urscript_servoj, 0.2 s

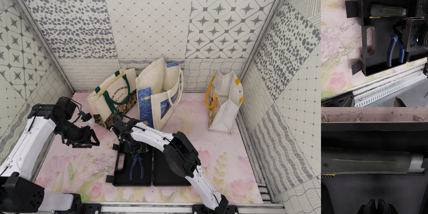R joints 55 131 112 -71 1 55, 257 56 50, 0 -1 -100, 0 -100 1, 23. L joints -1 81 82 -90 26 -1, 223 228 218, -1 -46 -89, 0 -89 46, 43. Camera -112 -74 885, 63 2 -77, 1 -100 -1
servoj([0.9656, 2.2820, 1.9549, -1.2404, 0.0241, 0.9552]) # right
rq_move(193) # right
servoj([-0.0186, 1.4170, 1.4310, -1.5752, 0.4606, -0.0191]) # left
rq_move(139) # left

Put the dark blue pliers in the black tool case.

servoj([0.9655, 2.2893, 1.9042, -1.1847, 0.0166, 0.9540]) # right
rq_move(255) # right
rq_move(141) # left
